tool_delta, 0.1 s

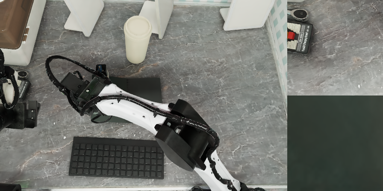R -64 827 309, 10 93 35, 99 -12 2, 91. L -288 695 245, 4 83 55, 100 -1 -7, 91. Camera 851, 6 92 38, 100 -7 0

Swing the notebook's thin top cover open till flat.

R524463478512511505501 L500500500500500500501
